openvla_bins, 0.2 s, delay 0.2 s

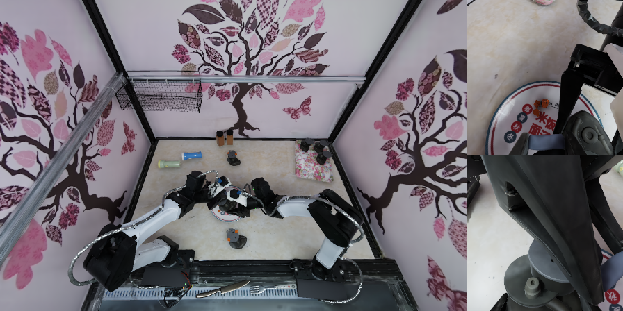R -17 229 856, -89 24 39, 6 -78 62, 55. L -40 174 843, 73 9 68, 42 73 -54, 29. Camera 903, 1 -63 -78

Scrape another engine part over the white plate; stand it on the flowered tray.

123 126 122 133 119 127 39 127 120 121 135 149 128 0
